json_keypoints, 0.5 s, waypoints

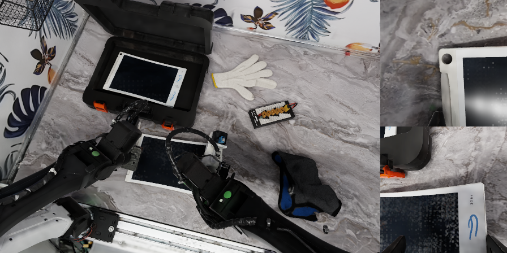R 230 14 74, 53 26 -81, 1 -95 -30, 80. L 223 229 14, 35 0 -94, -7 -100 -3, 0. Camera 93 9 752, 32 8 -94, 23 -97 0
{"right": {"points": [167.3, -16.6, 171.7, 230.0, 62.1, 89.4, 230.8, -33.5, 59.5]}, "left": {"points": [181.2, 228.9, 126.5, 222.8, 219.1, 13.9, 224.2, 239.1, 14.5]}}

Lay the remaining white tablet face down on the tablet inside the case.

{"right": {"points": [165.4, -22.0, 202.2, 224.4, 77.9, 143.6, 227.5, -5.5, 89.2]}, "left": {"points": [169.5, 228.0, 116.5, 197.2, 212.2, 0.4, 199.2, 232.1, -0.1]}}
